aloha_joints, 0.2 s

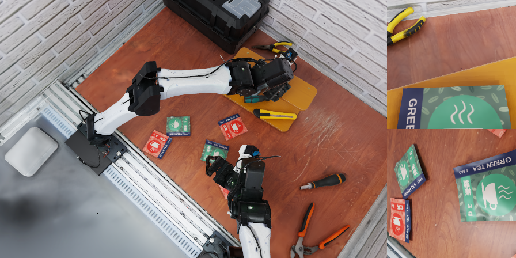R joints 37 62 33 -24 -24 36, 187 -85 111, 20 65 -73, 21 -76 -62, 88. L joints -39 136 127 -38 -23 -21, 522 -35 162, 73 -9 -67, -13 -99 -2, 76. Camera 32 -116 957, 22 20 -96, 66 -75 0
[-0.686, 2.367, 2.224, -0.667, -0.408, -0.370, 0.86, 0.644, 1.087, 0.582, -0.415, -0.412, 0.628, 0.99]

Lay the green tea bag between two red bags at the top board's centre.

[-0.679, 2.379, 2.236, -0.661, -0.427, -0.392, 0.82, 0.644, 1.087, 0.582, -0.415, -0.412, 0.628, 1.00]
